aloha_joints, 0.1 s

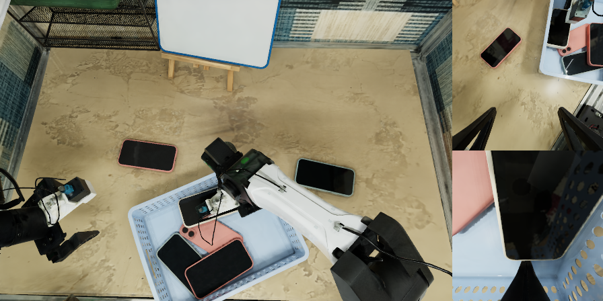R joints 45 119 85 -56 4 -72, 282 -42 20, 3 -4 -100, 90 44 1, 0. L joints 20 66 52 -67 29 73, 216 297 141, 28 -41 -87, -82 -58 1, 93. Camera 150 -4 756, 32 1 -95, 3 -100 -1
[0.348, 1.152, 0.899, -1.167, 0.508, 1.277, 0.99, 0.785, 2.077, 1.483, -0.969, 0.065, -1.251, 0.00]

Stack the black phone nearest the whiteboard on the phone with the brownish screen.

[0.348, 1.152, 0.899, -1.167, 0.508, 1.277, 1.00, 0.868, 2.081, 1.491, -0.979, 0.022, -1.161, 0.00]
